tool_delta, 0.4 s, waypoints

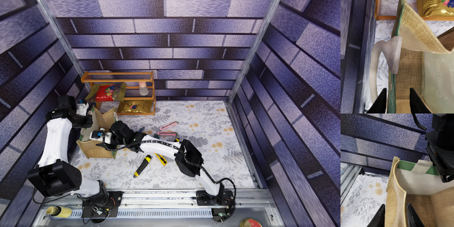R -368 643 349, -95 30 6, -2 -24 97, 32. L -469 639 469, -11 86 49, 99 8 9, 32. Camera 880, 0 76 64, 100 0 0

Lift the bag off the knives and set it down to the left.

R522501478503500499499 L490502458499495500501
